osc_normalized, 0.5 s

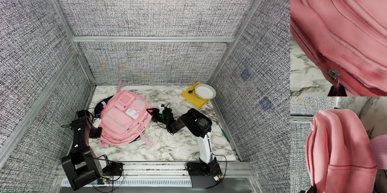R 387 35 66, 59 78 -22, -8 -21 -97, 55. L 187 383 91, 14 -2 -99, -6 -100 1, 5. Camera -127 65 886, 64 0 -77, 0 -100 0

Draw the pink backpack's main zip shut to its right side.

[0.009, -0.008, -0.003, 0.000, 0.000, 0.000, 0.67, -0.013, -0.015, -0.001, 0.004, 0.005, 0.012, 1.00]
